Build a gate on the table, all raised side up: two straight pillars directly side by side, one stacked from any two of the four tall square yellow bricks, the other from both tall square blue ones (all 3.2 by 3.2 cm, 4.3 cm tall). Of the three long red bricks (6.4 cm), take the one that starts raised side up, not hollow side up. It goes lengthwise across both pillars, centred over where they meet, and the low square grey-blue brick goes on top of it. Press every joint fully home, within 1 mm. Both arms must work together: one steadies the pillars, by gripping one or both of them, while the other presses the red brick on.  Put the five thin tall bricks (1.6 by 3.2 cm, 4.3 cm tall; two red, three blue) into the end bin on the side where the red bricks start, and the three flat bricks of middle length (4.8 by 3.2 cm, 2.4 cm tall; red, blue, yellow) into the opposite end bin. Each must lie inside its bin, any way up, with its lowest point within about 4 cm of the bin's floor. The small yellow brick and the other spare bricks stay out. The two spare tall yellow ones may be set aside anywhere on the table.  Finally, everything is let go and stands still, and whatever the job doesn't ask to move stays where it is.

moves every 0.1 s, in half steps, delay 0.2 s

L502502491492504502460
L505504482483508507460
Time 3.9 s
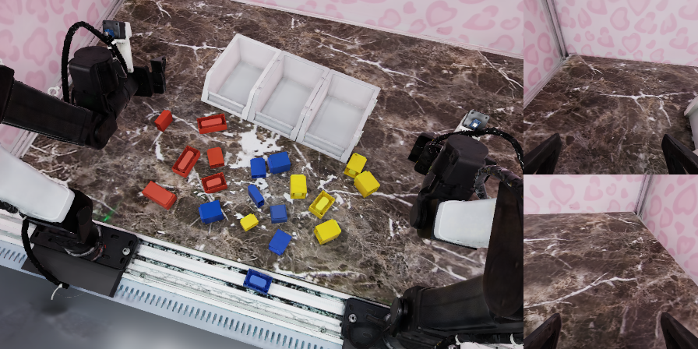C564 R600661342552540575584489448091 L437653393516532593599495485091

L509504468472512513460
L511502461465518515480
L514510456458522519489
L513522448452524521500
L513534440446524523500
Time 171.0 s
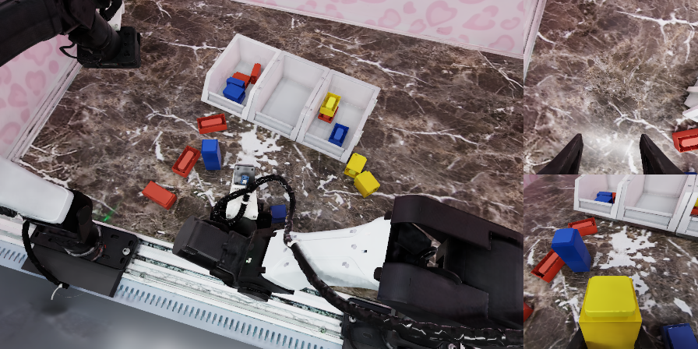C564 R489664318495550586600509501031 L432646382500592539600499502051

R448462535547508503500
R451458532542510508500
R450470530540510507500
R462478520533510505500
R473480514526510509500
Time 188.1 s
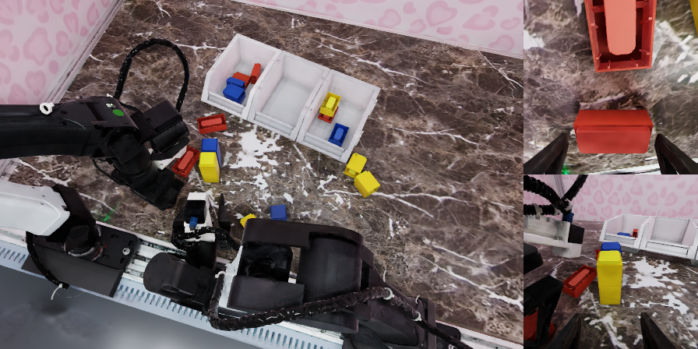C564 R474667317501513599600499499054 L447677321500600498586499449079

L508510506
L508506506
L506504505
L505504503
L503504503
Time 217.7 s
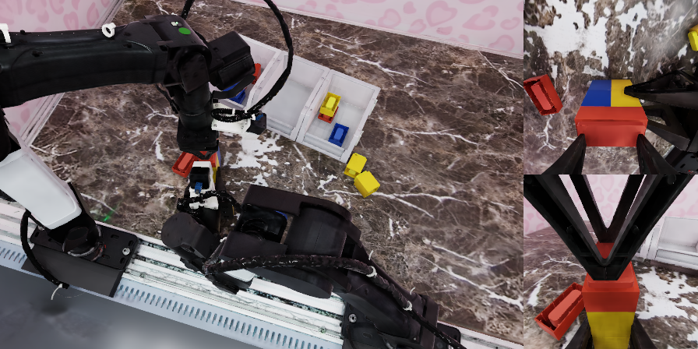C564 R475670333500513599600499500032 L474656338499600499501499400046

R498500501500498500514 L488526493494500508500
R494498502 L488526493494500508500
R494498502 L488526493495500510500
R494498500 L489526491495500510500
R493496490 L497512497497500503500
R492494480 L503498503501500498500
R495492464 L502484501
R493488448 L502470501
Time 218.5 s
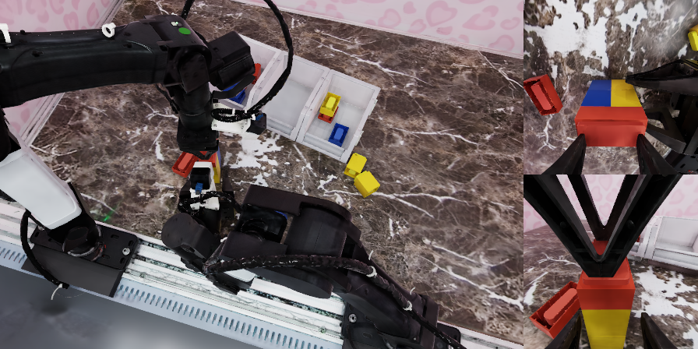C564 R476670333501514599600498499054 L474656338499600499501499400046

R495482443 L502470501
R497474449502504506500 L503472503
R500468460502506508500 L502472506
R503472476502508508500 L500474506
R507478481502506506500 L500474506
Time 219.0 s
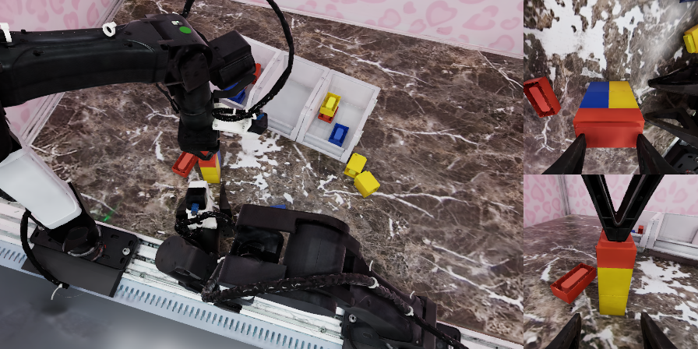C564 R474671323498515599600496503054 L475655337500600497501497400046

R507482481501506504500 L498474509
R504480480501504504500 L498476509
R502478479504504505500 L498482507
R502476479504504505500 L495488504
R504478480503504503500 L495490504
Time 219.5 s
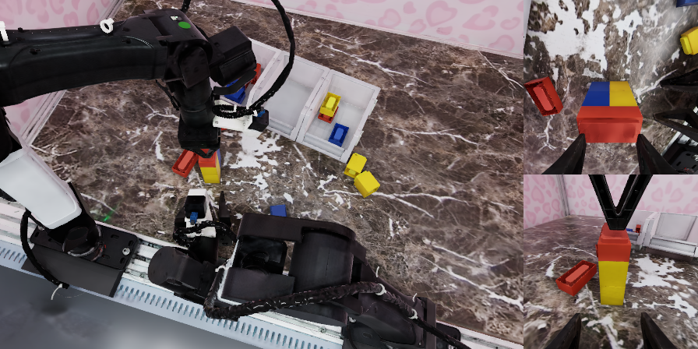C564 R474670320499515599600497501054 L475653337500600497501497400046

R505478482503504503500 L497492505
R505478488503504503500 L499492504
R505478494503504503500 L501496504
R505480496501504504500
R503480497501504504500
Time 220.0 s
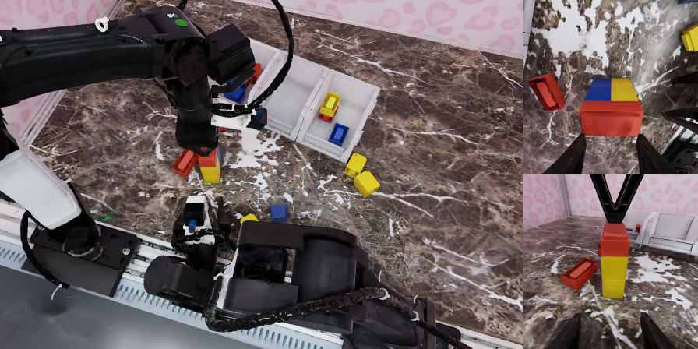C564 R474670317499515599600497501054 L474652338500600499501499400046

R504478499504504505500
R501480498503504503500
R499490498
R499494498
hold
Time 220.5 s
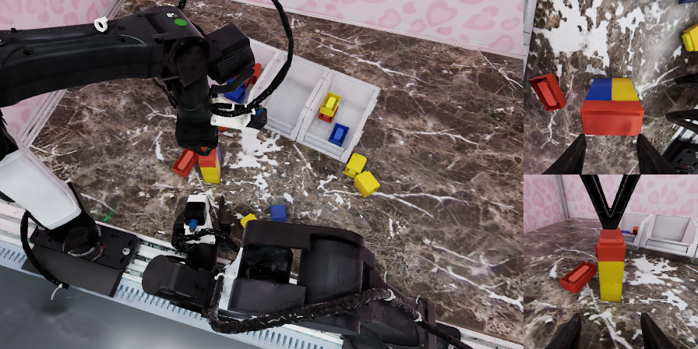C564 R475668316501514599600498500054 L474652338500600499501499400046

R498498501
R496498501
R496498501
R496498501
hold
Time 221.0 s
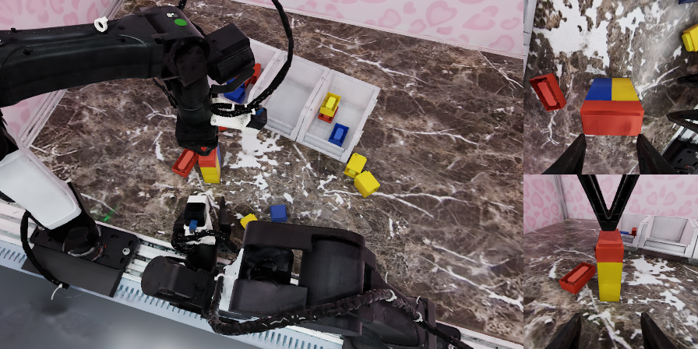C564 R475668316501513599600498499054 L474652338500600499501499400046

hold
hold
L500500500498500501540
L500500500498500501540
L502500499500500500523
hold
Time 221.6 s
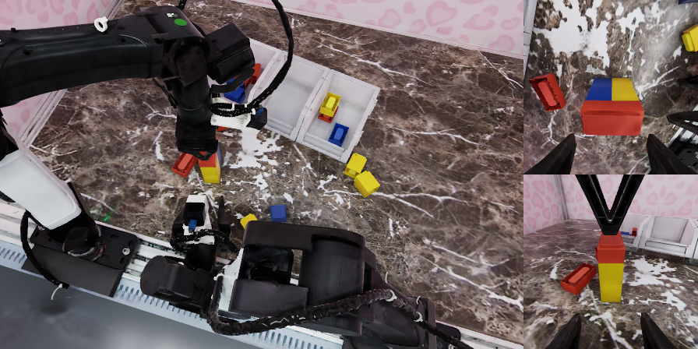C564 R474667316501513599600498499054 L475652338500600499501499400085

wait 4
L498512499
L498520499
L498536499
L497548497
L497552497
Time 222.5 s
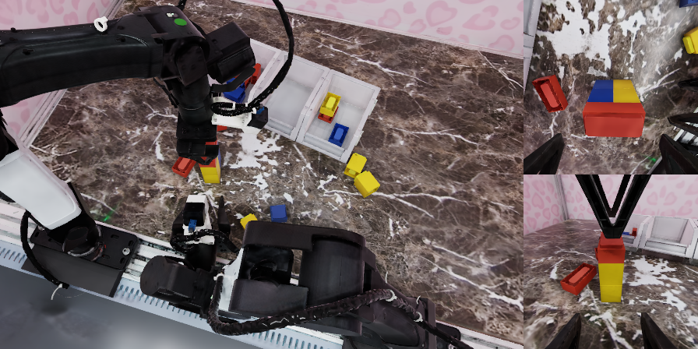C564 R474667316501513599600498499054 L475652338501600500501500400087

L499550498
L500546500
L500534500
L500530500
L498530499
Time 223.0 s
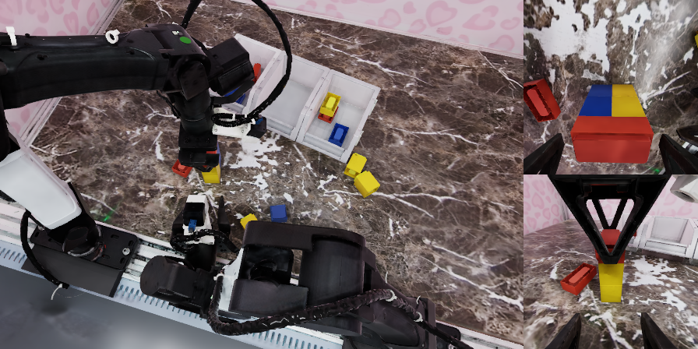C564 R474667316501513599600498499054 L475659338501600500501500400087

L495534497
L494536495495500506500
L494534495
L494528495
L494522494
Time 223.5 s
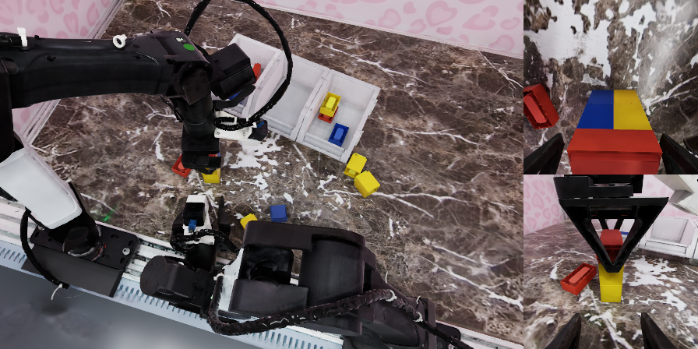C564 R474667316501513599600498499054 L475662338501600500501500400087

L494518494
L494518494
L492518494
L491518492
L492514494
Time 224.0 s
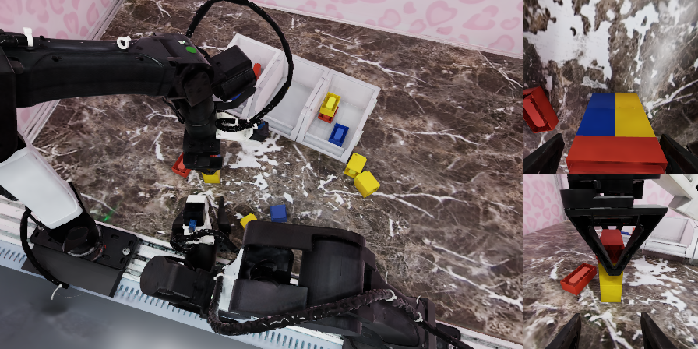C564 R474667316501513599600498499054 L476664339501600500501500400087

L494508495
hold
hold
hold
hold
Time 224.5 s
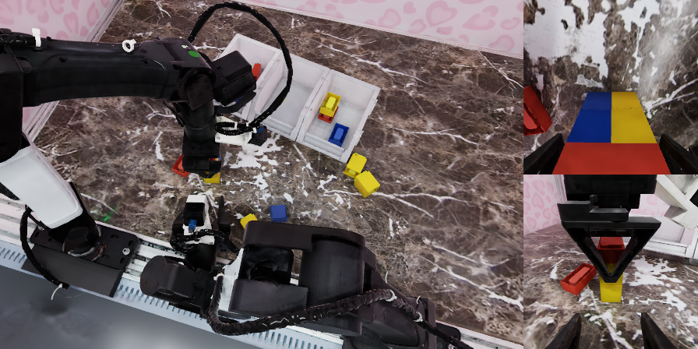C564 R474667316501513599600498499054 L474666338499600499501499400087

L500500500500500500475
L500500500500500500475
L500500500500500500486
hold
hold
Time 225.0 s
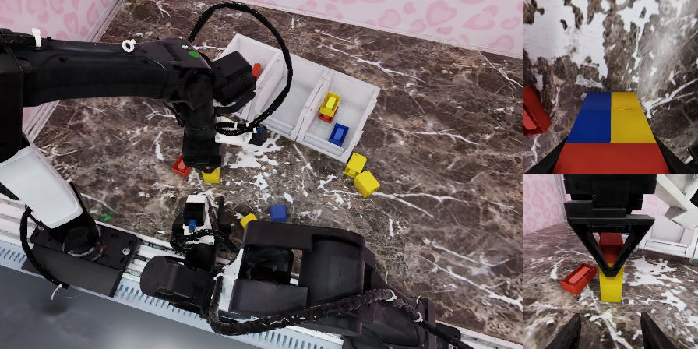C564 R474667316501513599600498499054 L474666338499600499501499400064

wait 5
L500500500500500500526
L500500500500500500526
L500500500500500500515
hold
hold
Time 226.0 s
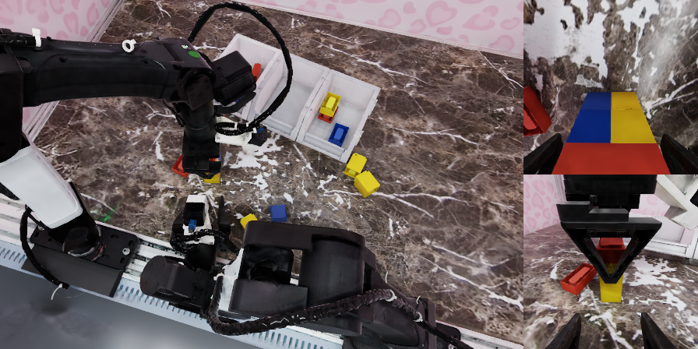C564 R474667316501513599600498499054 L474666338499600499501499400089

hold
L500500500500454500500
L500500500500410500500
L500500500499372498500
L500500500498352499500
L500498500498342499500
L502498501498336499500
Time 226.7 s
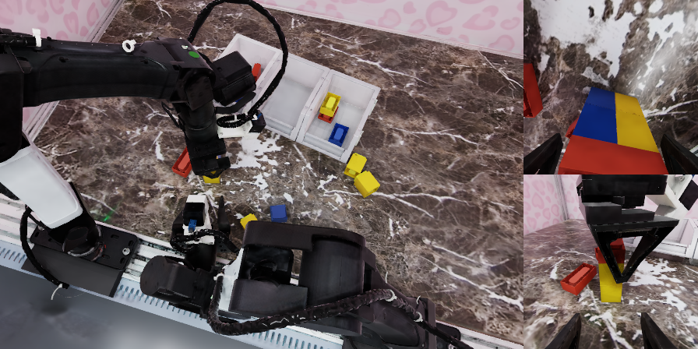C564 R474667316501513599600498499054 L474666338500600498537499407089

L501498502499334498500
L501496502500332500500
L501498502500376500500
L499496502500420500500
L499496502500458500500
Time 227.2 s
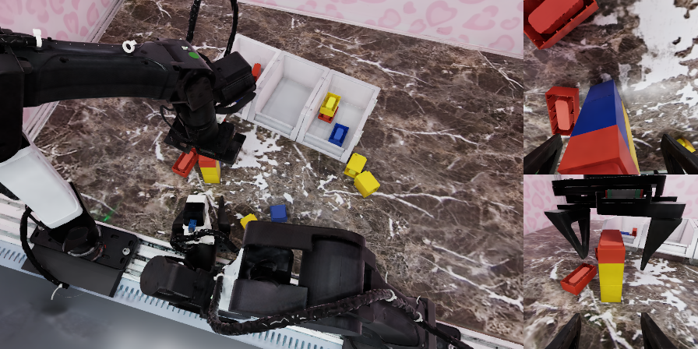C564 R474667316501513599600498499054 L475666338502600498597498474089

L499496502502476501500
L499496502502486501500
L499496502502490501500
L499496502
L499496502
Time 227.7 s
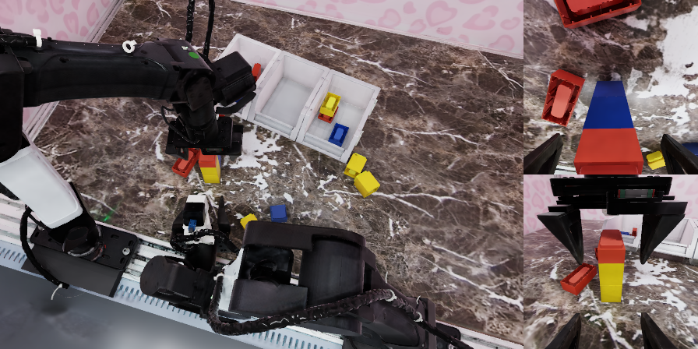C564 R474667316501513599600498499054 L475666338502600498600498499089

L499496502
L497496505
L499496502
L499496502
hold
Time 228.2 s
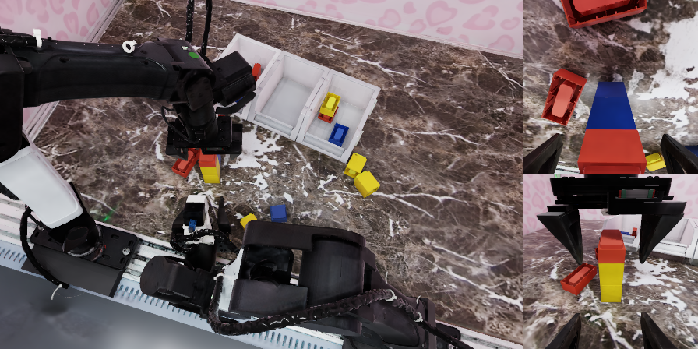C564 R474667316501513599600499499054 L475666338501600499600499502089

hold
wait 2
L502498501
L502498501499502498460
L502498501499502498460
L502498501499502498460
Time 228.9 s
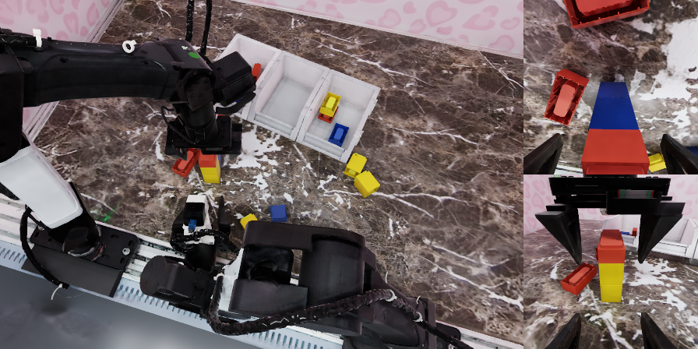C564 R474667316501513599600499499054 L474666338501600499600499502080

L502498499499502498479
L502500499500500500489
hold
hold
hold
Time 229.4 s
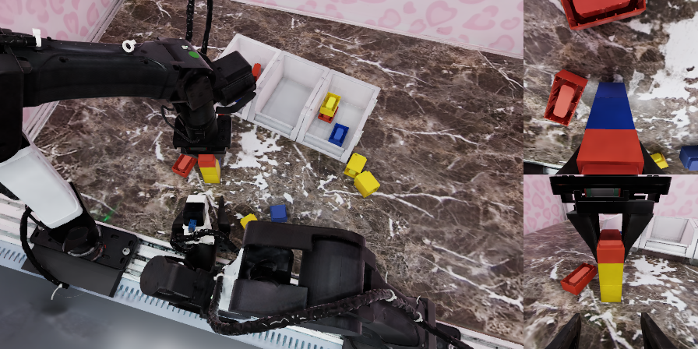C564 R474667316501513599600499499054 L475666338501600499600499501032

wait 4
L500500500500500500538
L500500500500500500538
L499500498500500500521
hold
hold
hold
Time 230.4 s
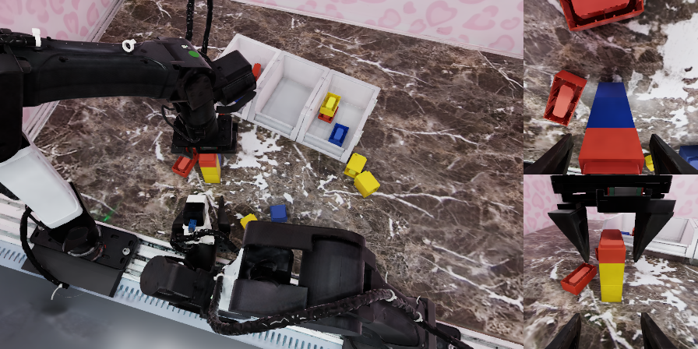C564 R474667316501513599600499499054 L475666338501600499600499501069

L498486501
L498472499
L500452500
L499438498
L495434497
L490436495
L487460491
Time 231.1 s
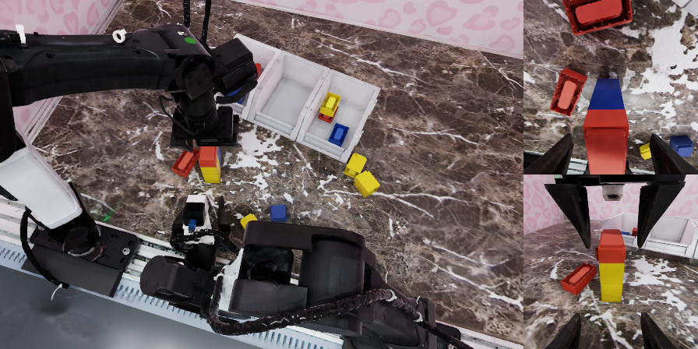C564 R474667316501513599600499499054 L476658339503600500600497501069

L487480491
L487496491497544505500
L492498494499590504500
L497498497501628502500
L499498498502648501500
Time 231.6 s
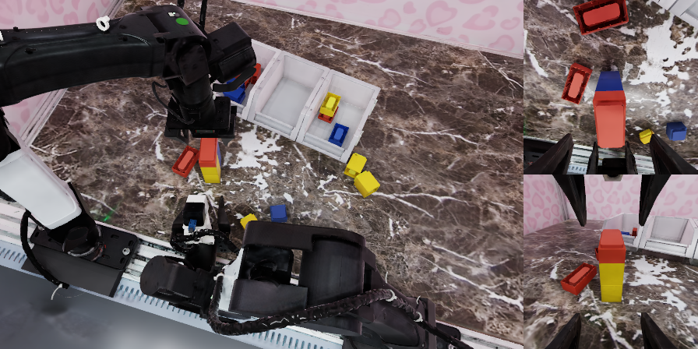C564 R474667316501513599600499499054 L475652339501600499600499492069

L500498500502658501500
L502498499502664499500
L502498499502666499500
L502498501502666499500
L502498501502622499500
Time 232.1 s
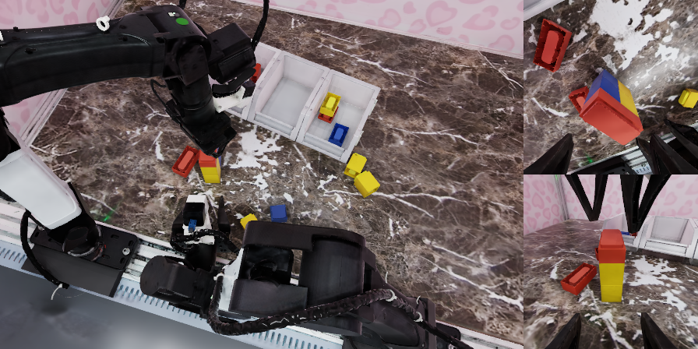C564 R474667316501513599600499499054 L475652338500600498560499420069

L502498501502578499500
L504498501501542498500
L505498503501522498500
L503498503501512498500
L505498503501508498500
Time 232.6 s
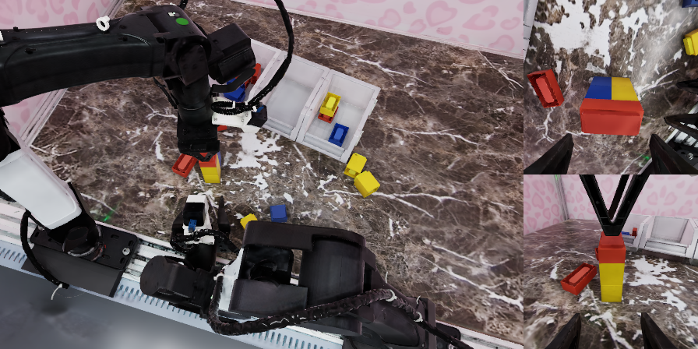C564 R474667316501513599600499499054 L474652338499600498505498400069

L504498501
L504498501
L503498503
L503498503
L502498501
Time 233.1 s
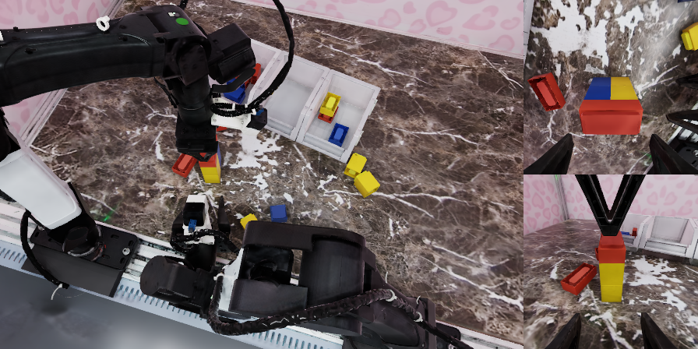C564 R474667316501513599600499499054 L474652338499600498500498400069

hold
hold
hold
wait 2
R502502512501500502495 L502506499500500500476
R501504525500500500495 L502510499500500500476
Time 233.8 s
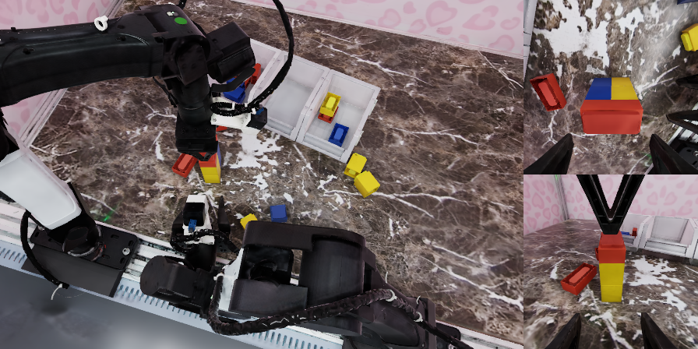C564 R474667316501513599600499499054 L474652338500600499500499400069

R502506541501500502495 L500512500498500501487
R504512555 L498516499
R505518559 L496518495
R501520550 L494520495
R496516541499498498500 L494520494
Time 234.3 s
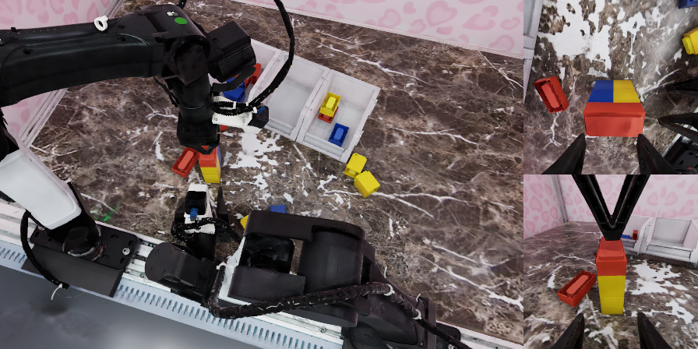C564 R475667322502513599600500498048 L475652339501600500500500400046

R494512527 L494518494
R494512523 L491518492495500506500
R498516520 L491520492495500506500
R501518523 L491520492495500506500
R501518523 L491518492495500506500
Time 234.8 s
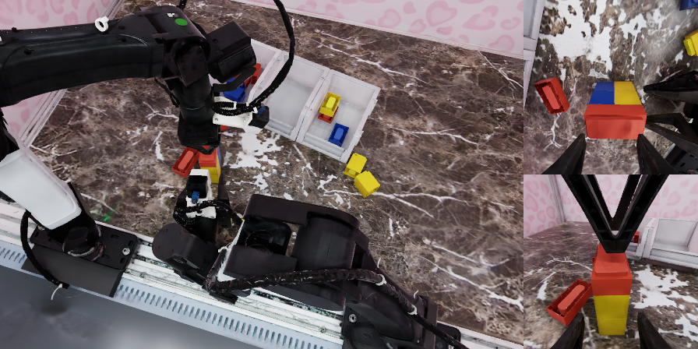C564 R474667328502513599600500498048 L476652339501600500500500400046

R501516525 L494514495
R499516523 L494516494497500505500
R499516519 L494516494497500505500
R500516513 L494514495497500505500
R500514506 L493512498
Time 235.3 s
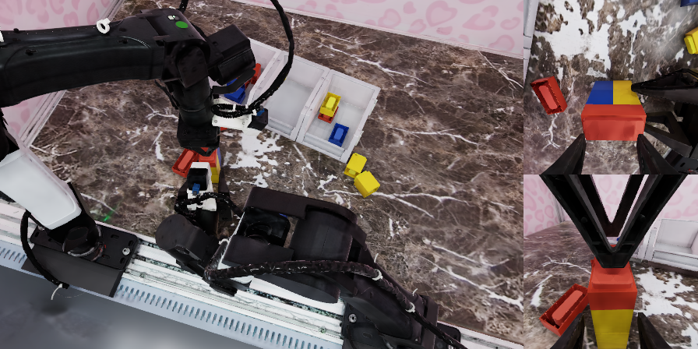C564 R475668332502514599600499498048 L475653338501600500500500400046

R499514504 L495512497
R501514504 L495512497
R501512504 L495510497
R501506504 L498508499
hold
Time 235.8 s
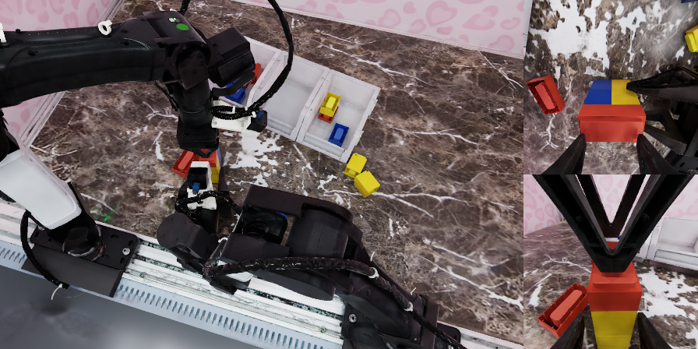C564 R474669333501514599600499499048 L474654338500600499500499400046

hold
hold
hold
hold
R502502499500502500495
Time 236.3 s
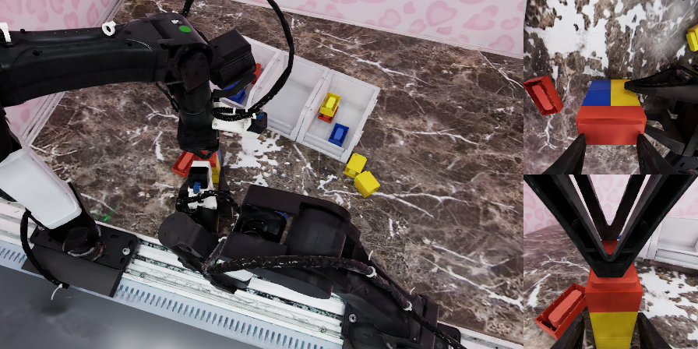C564 R474670333501514599600499499048 L474655338499600498500498400046

R502502499500502500495
R502500499500502500495
R502500499500502500495
R502500499500502500495
R502500499500502500495
R502502499500502500495
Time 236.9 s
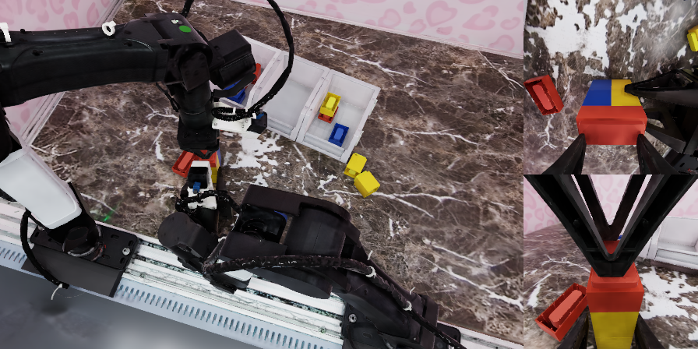C564 R474670333501514599600499499040 L474655338499600499501499400046

R504502499499502498495
R504502499499502498495
R502502499499500498495
R502500499500500500495
R502500499500500500495
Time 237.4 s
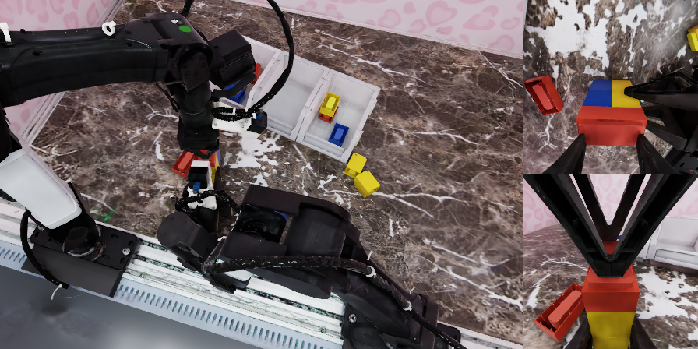C564 R474670334502514599600499498032 L474655338499600499501499400046

R502500499500500500495
R502500499500500500508 L498504499498500501500
L495510497497500503500
L495512497
L494516495497500503500
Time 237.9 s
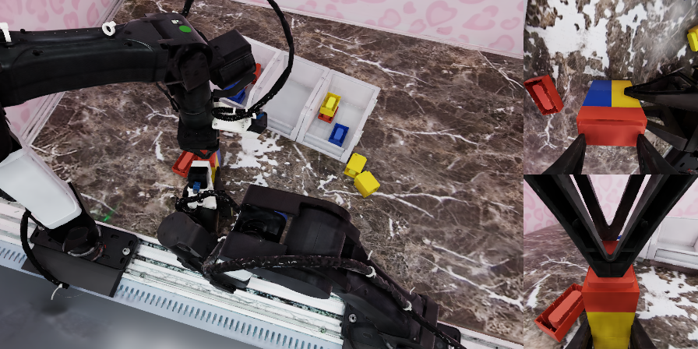C564 R474670334502514599600499498032 L474655338499600499501499400046

L492520494495500506500
L491522492495500506500
L491522492495500506500
L489522493495500506500
L489522493495500506500
L489522493495500506500
L489522493495500506500
L489522493495500506500
L491522492495500506500
L491522492495500506500
L491522492495500506500
L489522493495500506500
L489522493495500506500
L489522493495500506500
L489522493495500506500
L489522493495500506500
L489522493495500506500
L489522491495500506500
L491522490495500506500
L494514494497500503500
L498504499498500501500
L495510497
L492516494497500503500
L491522490495500506500
L488526489494500508500
L486528489494500508500
L487526491494500508500
L487526491494500508500
L487526491494500508500
L487526491494500508500
L486526489494500508500
L486526489494500508500
L486526489494500508500
L487526491494500508500
L487526491494500508500
L487526491494500508500
L486526489494500508500
L486526489494500508500
L487526491494500508500
L487526491494500508500
L487526491494500508500
L487526491494500508500
L487526491494500508500
L487526491494500508500
L486526489494500508500
L492516494495500506500
L498504499498500501500
L494510495
L494516494495500506500
L491522490495500506500
L486526489494500508500
L486528489492500509500
L487526491494500508500
L486526489494500508500
L486526489494500508500
L487526491494500508500
L487526491494500508500
L486526489494500508500
L486526489494500508500
L487526491494500508500
L487526491494500508500
L487526491494500508500
L486526489494500508500
L487526491494500508500
L487526491494500508500
L487526491494500508500
L486526489494500508500
L486526489494500508500
L486526489494500508500
L487526491494500508500
L487526491494500508500
R500502500499500498490 L492512494495500506500
R500504500 L497500497498500501500
R500504500 L509474495
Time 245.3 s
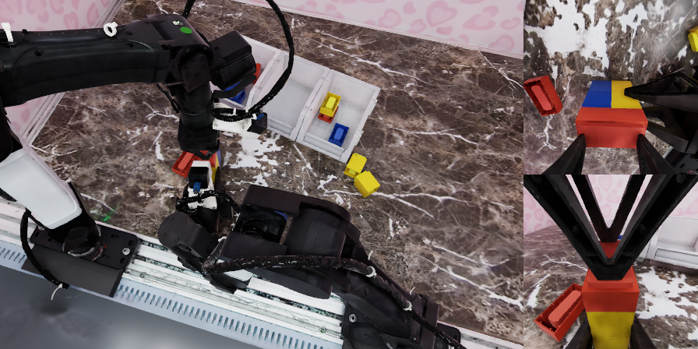C564 R475670333502514599600500498032 L474656338499600499501499400046

R500504500 L523448493501498498500
R498504501 L545436484
R494504500 L562434469501496498500
R494504500 L557450462
R494504500 L555474454497492505500
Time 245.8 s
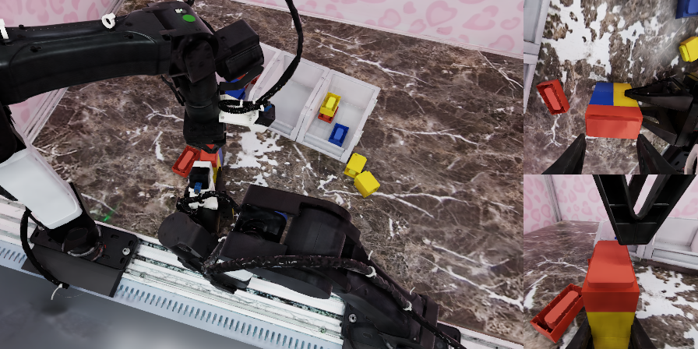C564 R475670333503513599600499497031 L480649338501600500501500400046

R494504500 L556488452497490505500
R494504500 L563496447497488503500
R494504500 L565510447498488501500
R494504500 L561522446500488500500
R494504500 L559530447499488498500
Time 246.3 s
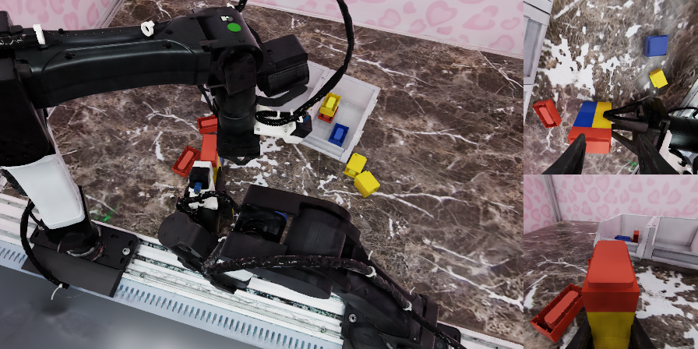C564 R475670333503513599600499497031 L493646329499600499503499400046

R494504500 L548518465501490496500
R494504500 L547524469502490493500
R494504500 L548530467502490493500
R494504500 L550540460500494494500
R494504500 L541538464501496496500
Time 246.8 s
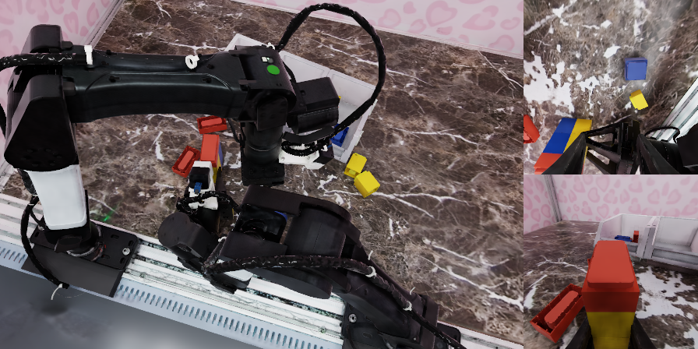C564 R475670333503513599600499497031 L501653320497600499508499400046

R494504500 L532538476501496496500
R496504501 L522534483501494496500
R496502501 L516536485
L512532484
L512526486
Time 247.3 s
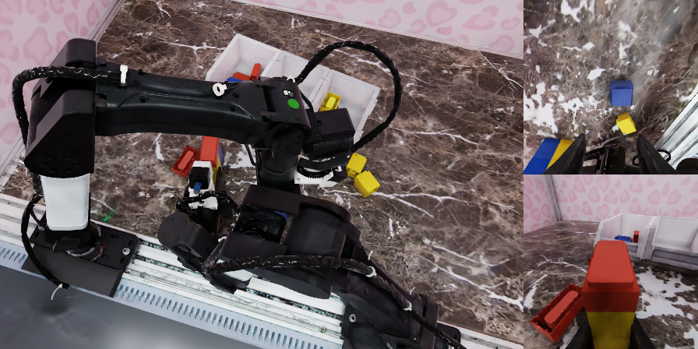C564 R475670333503513599600499497031 L507661314499600499510499401046

L511522488
L511520488
L507520488
L507520488
L505518488
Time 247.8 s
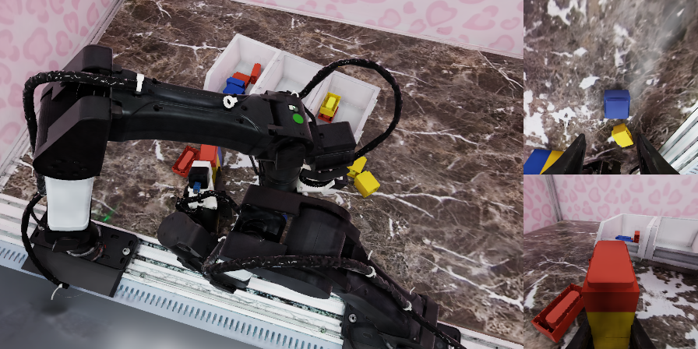C564 R475670333503513599600499497031 L509666313499600499511499401046

L503512491
L502508491
L500504494
L500504494
L498504494
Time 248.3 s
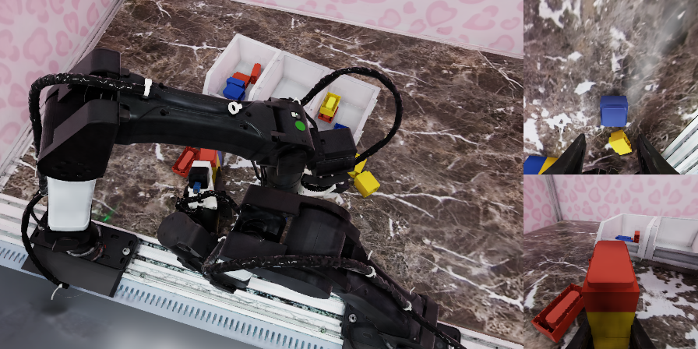C564 R475670333503513599600499497031 L510668312499600499512499401046

L498504492
L498504494
L499504496
hold
hold
hold
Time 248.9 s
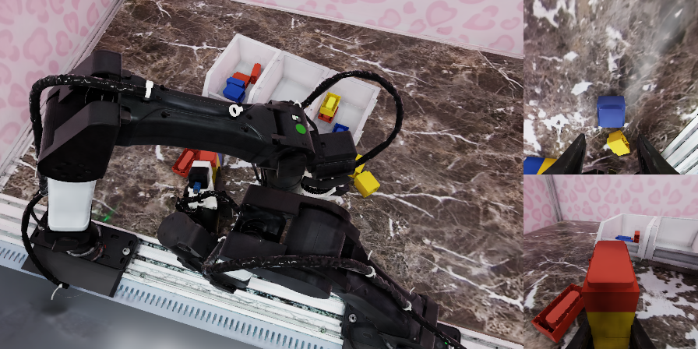C564 R475670333503513599600499497031 L510668311499600499511499401046

hold
L500512500
L500524500
L500534500
L502536499
L506530500
L509518502
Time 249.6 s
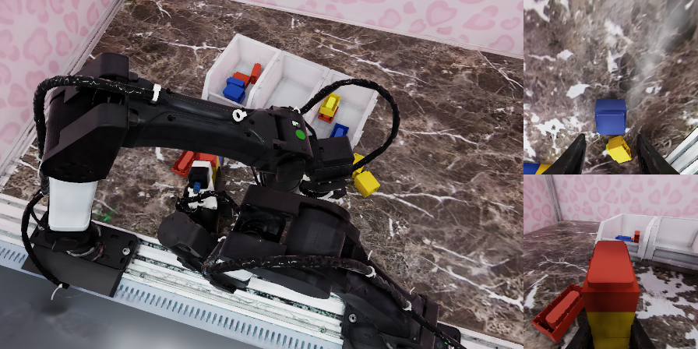C564 R475670333503513599600499497031 L509673311498600499511499401046

L509514502
L506514500
L504516501
L502518501
L502518501
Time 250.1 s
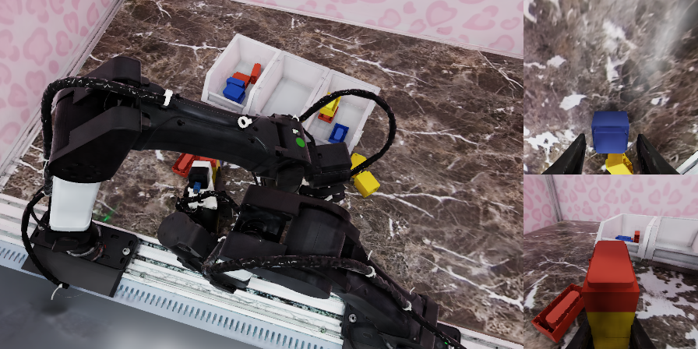C564 R475670333503513599600499497031 L509676311499600499511499401046

L504514501
L504508501
L504502501
hold
hold
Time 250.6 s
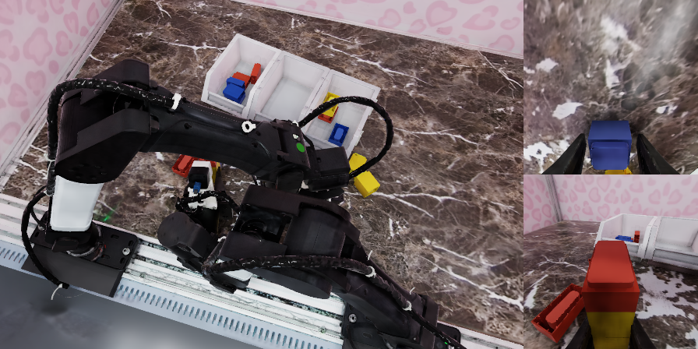C564 R475670333503513599600499497031 L509679311499600499511499401046

hold
L500500500500500500460
L500500500500500500460
L500500500500500500470
L500500500500500500470
